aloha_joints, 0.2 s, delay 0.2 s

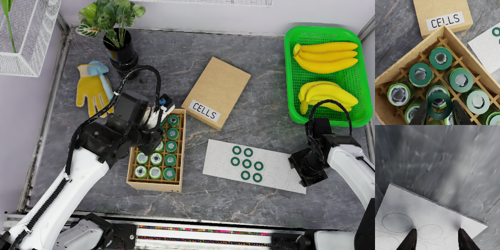R joints 2 90 48 -54 0 67, 216 -297 18, -10 0 -100, -91 -41 9, 50. L joints -25 74 65 -51 8 15, 282 151 180, 38 -32 -87, -66 -75 -1, 30. Camera 43 53 901, 34 2 -94, 6 -100 0
[-0.428, 1.290, 1.132, -0.882, 0.131, 0.261, 0.33, 0.036, 1.572, 0.830, -0.940, -0.007, 1.171, 0.54]

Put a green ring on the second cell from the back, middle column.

[-0.422, 1.276, 1.112, -0.845, 0.153, 0.281, 0.28, 0.038, 1.577, 0.824, -0.941, -0.008, 1.179, 0.55]
